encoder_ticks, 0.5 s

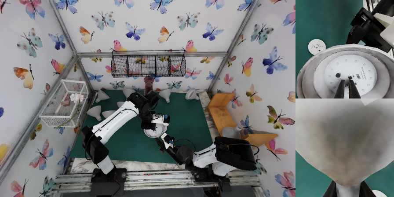R joints 75 91 16 78 32 -9, 181 18 182, 74 68 3, 67 -73 12, 33. L joints -44 93 97 -82 21 55, 195 43 246, -10 -38 -92, -98 20 2, 9. Camera -149 81 885, 66 0 -75, 0 -100 1
2906,3087,2224,2930,2413,1949,33,1553,3110,3152,1114,2291,2674,9

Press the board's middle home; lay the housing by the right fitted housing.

2835,3089,2203,2879,2366,1978,0,1577,3128,3204,1085,2285,2621,17
